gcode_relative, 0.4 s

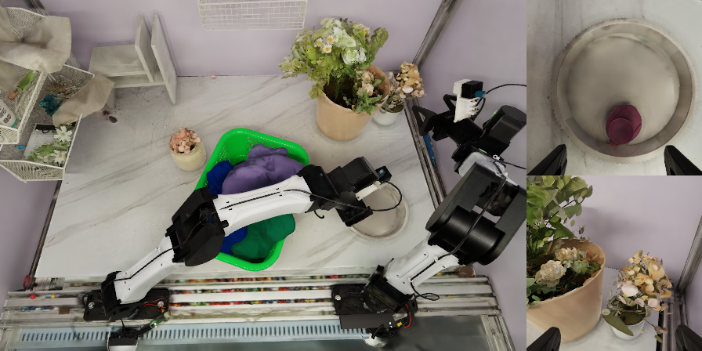R 435 -472 222, 92 34 -18, 35 -94 -1, 91. L 226 -275 93, 21 -55 -81, -93 -36 0, 73. Camera -99 -29 859, 47 -1 -88, -2 -100 0

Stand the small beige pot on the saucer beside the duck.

T1 G91 G1 X0.0 Y0.0 Z0.0 A0.0 B0.0 C0.0 S91.0
T2 G91 G1 X25.0 Y60.9 Z58.5 A-3.4 B-1.7 C3.2 S90.6
